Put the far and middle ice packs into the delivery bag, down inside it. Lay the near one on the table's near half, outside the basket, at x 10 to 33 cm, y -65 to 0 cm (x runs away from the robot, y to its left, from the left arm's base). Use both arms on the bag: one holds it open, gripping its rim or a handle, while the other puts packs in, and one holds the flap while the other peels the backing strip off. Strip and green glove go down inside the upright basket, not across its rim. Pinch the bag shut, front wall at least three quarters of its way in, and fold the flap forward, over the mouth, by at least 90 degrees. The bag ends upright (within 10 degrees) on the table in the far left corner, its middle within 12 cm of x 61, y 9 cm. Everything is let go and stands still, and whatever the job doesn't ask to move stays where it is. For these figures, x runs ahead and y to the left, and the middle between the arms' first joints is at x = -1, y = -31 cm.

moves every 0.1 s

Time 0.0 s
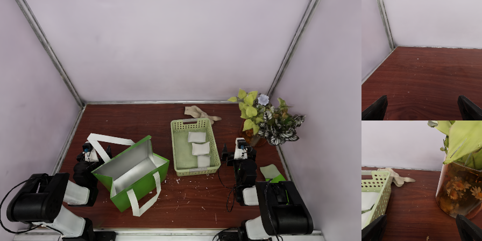C551 R563694367506516599600493496092 L402698367488517598599502512093

R495496504498499501500 L493494498502503495500
R490491507495498502500 L486488495503506490500
R484487510492497503500 L484480491505509484467
R482484512491497503500 L491476488506513480467
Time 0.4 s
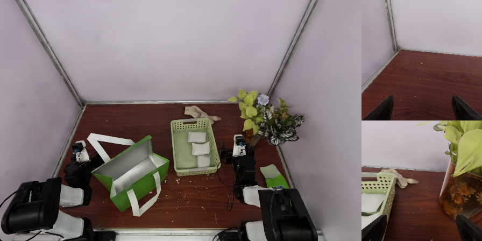C551 R559689369502518598600493499092 L395692366490512599599493511068

R482495509486498503500 L504479486505517477483
R483506505481499502500 L510483484504518475500
R483510501479499502500 L515483483503518474500
R483508499478500501500 L517481481503518473500
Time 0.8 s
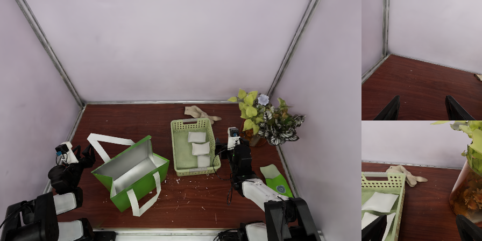C551 R552687372497532595600495505092 L394683362503503600596472498060

R482508497477500501500 L517478480503517472500
R481508495477500500500 L517478480502517472500
R481508492476500500500 L517479479500517471500
R481510489475500499500 L516479478500516471500
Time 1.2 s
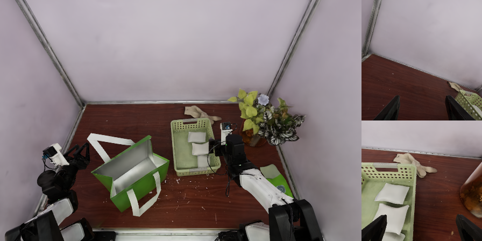C551 R544687372493549587600497509092 L396672355516494598585450483060

R479511488473500498500 L516478477499516471500
R478513486472500498500 L515478476498516471500
R478514483471500497500 L515479476497516472500
R479513480470500496500 L514479476497515472500
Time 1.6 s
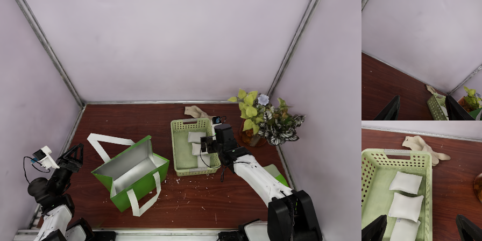C551 R535687371490569572599499514092 L399662348526485595568433471060

R478511478470500496500 L515481477496515473500
R477510476469500495500 L514481478496514474500
R476509472468500495500 L516481479495514475500
R477509470469500495500 L516482480496513476500
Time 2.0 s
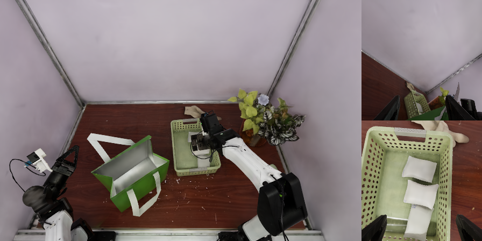C551 R525688368491585552598500517092 L403655341534479592547419464060

R486509473475500496500 L513488486496510482500
R496508477483501497500 L513490489496510483500
R503506482489502498500 L512493492496509484500
R503503488493502499500 L513492492497509485500
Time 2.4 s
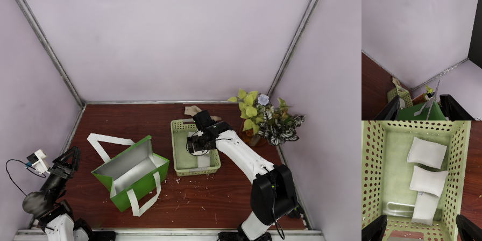C551 R523690363493592538598500518092 L407651337538475589531413462060

R501500493496501499500 L511493494498507488500
R500499496 L510496497497507489500
R500498497 L510498500497507490500
R499499498 L509499502498506491500
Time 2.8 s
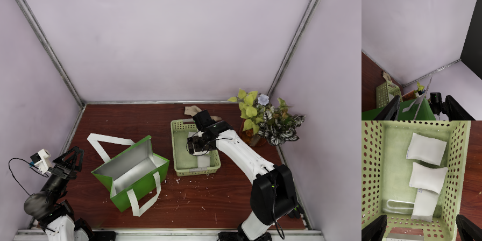C551 R523690362494593536599500517092 L411649336543474586519409463060

L508498503498505492500
L506498504498504491500
L504498504499503492500
L501499503499501493500
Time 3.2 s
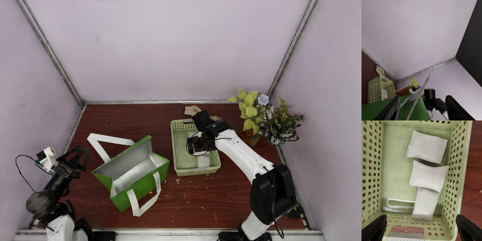C551 R523690362494593535599500517092 L414649337547472584511408463060

L498499502500499495500
L497499501500498497500
L498499501
L498500501
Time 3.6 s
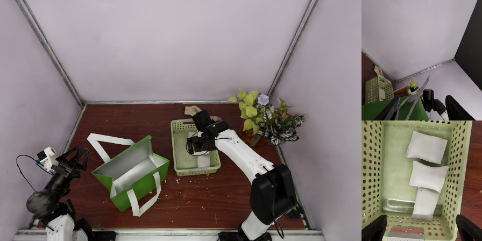C551 R523690362494593535599500517092 L414648337546471584509407463060

L498500501
L498501501
L498502501
L499502501
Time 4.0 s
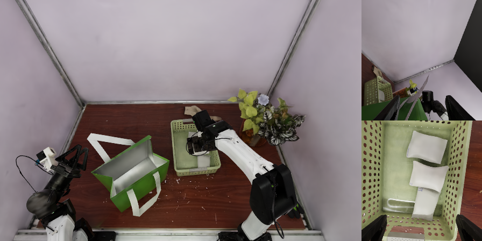C551 R523690362494593535599500517092 L413648337545471584509408463060

L499502501
hold
hold
hold
R502509496496505498500 L506499507500501500493
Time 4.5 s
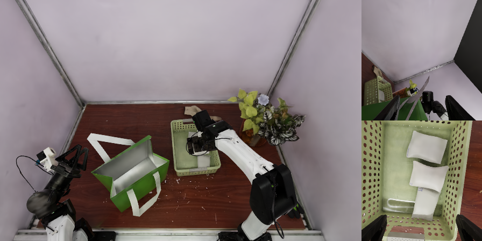C551 R523690362494593535599500517092 L413648337545471584508407464058

R503519491492510495500 L512497514500500500493
R506528486488514492492 L516495519500500501490
R509532482486517490492 L512491522502496502493
R513532481485518489491 L508488524503494503489
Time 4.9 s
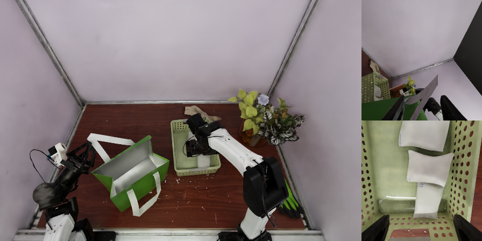C551 R522698359502597525600496506084 L421649342549472583504406466045

R514530481485519489495 L507489525503493503492
R515531485489515491500 L500495521504494503489
R515532488492511493500 L494500516505494504492
R514524491495507494500 L492497509507495504500
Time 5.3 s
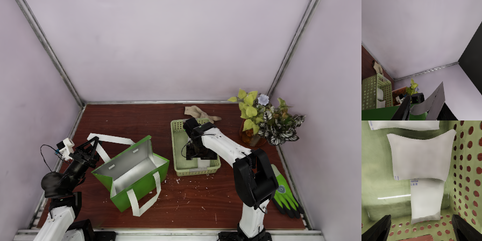C551 R523707356510598514599491494080 L422654350546476585504404471032

R513525494497505495500 L493495503509497504493
R512525497498503496500 L494495500509498504493
R513526497498502496500 L494497500509499504500
R512522497498502497500 L497496498508500504500
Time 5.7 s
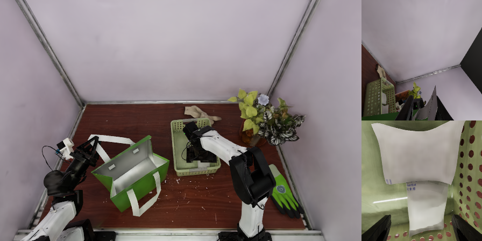C551 R524713356511598513599489493080 L419657352544476587505404471026

R511519497498502497500 L499495497508501504493
R511517497498502497500 L501492495508501504493
R511517496498502497500 L501494497507501504500
R512518495498501496500 L500496497506501503500
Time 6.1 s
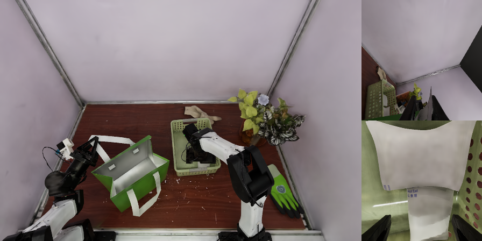C551 R524716357511598514599490493080 L419658353543474586506405469019

R513517494497502496500 L500498498505501503500
R513517495497502496500 L500498497505501503500
R512514494497502496500 L501495496506502503490
R513511494498502497500 L501493496506502503490
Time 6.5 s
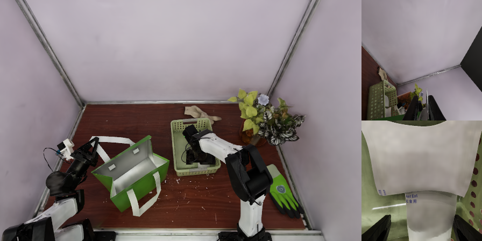C551 R524718357512598514599489493080 L418659354543474586506405468011

R512509493497501497500 L502493495505502503486
R511509493497501497500 L502492495505502503491
R511507493497501497500 L502494496504501503500
R511507493497501497500 L501499497502501504500
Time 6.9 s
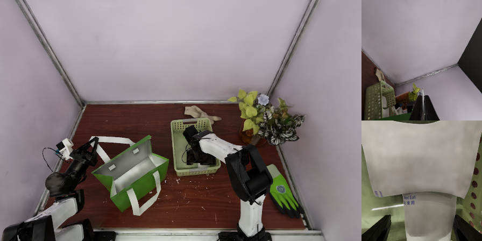C551 R525719356512598514599489492080 L418657353544471585505406466004

R510506494497501497500 L501499498502501503500
R507504496 L501500498501501503497
R504502497 L502501499
R503502497 L502502500
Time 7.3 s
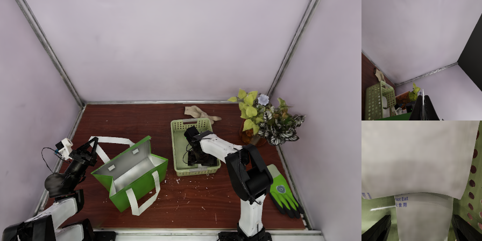C551 R526720356514598513599487492080 L418657352544471585507407464003

R503501497 L502502500
R502501497 L501502500
R502501497 L501502501
R501501497 L501503501
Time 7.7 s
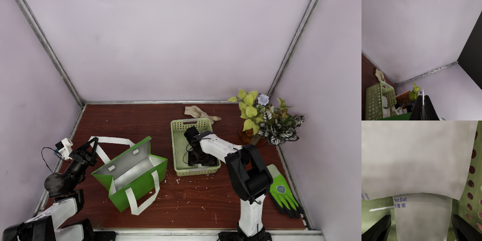C551 R526720356514598513599487491080 L418656352545470584507407463003

R501501497 L500503501
R501501497 L500503502
R501500498 L500503502
R500500499 L500503502
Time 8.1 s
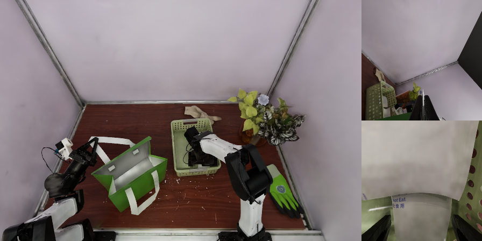C551 R527721355515598512599486492080 L419656352545470584508407463003

L500503502
L500503502
L500502502
L500502501
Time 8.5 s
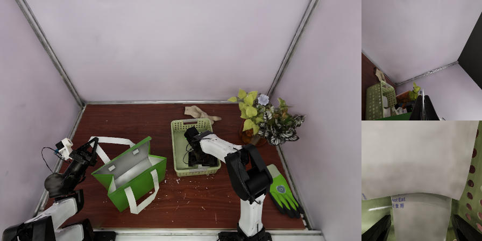C551 R527721355515598512599486492080 L419657352545471584507407464003

L499502501
hold
hold
hold
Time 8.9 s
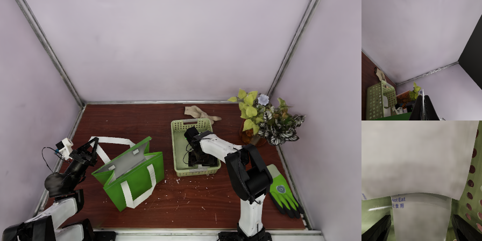C551 R527721355515598512599486492080 L418657352545471584507407464003

hold
hold
hold
hold
